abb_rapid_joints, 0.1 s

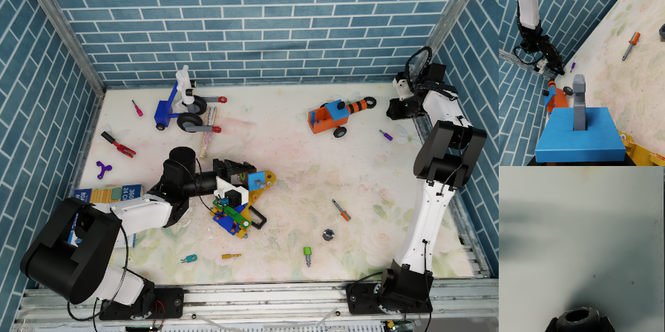R joints -19 147 127 -42 -12 -22, 582 -465 23, 50 5 -86, 10 -100 0, 31. L joints -26 87 31 37 48 69, 274 30 149, 24 -94 -23, -61 3 -79, 48. Camera -100 31 833, 51 0 -86, -2 -100 -1
T_ROB_R: MoveAbsJ [-18.6,147.1,127.0,-41.8,-11.9,-21.9], vmax, fine, tool0;
T_ROB_R: g_MoveTo 30.6;
T_ROB_L: MoveAbsJ [-26.0,86.8,30.6,37.1,48.1,68.9], vmax, fine, tool0;
T_ROB_L: g_MoveTo 47.8;

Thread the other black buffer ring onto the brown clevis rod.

T_ROB_R: MoveAbsJ [-18.5,147.0,126.6,-42.1,-11.4,-22.0], vmax, fine, tool0;
T_ROB_R: g_MoveTo 14.7;
T_ROB_L: g_MoveTo 33.9;
